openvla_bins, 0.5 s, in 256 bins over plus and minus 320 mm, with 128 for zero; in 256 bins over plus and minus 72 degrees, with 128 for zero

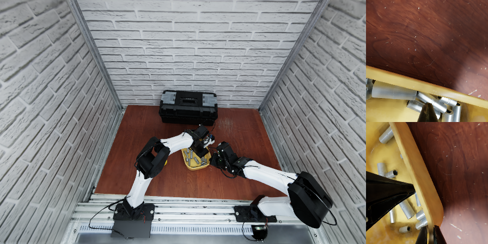R 169 227 874, -37 14 92, 85 45 28, 8. L 126 202 925, 40 55 73, 53 51 -67, 0. Camera 891, 1 -63 -78

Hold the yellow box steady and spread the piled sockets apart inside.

128 128 128 128 128 128 8 128 132 133 129 128 128 0
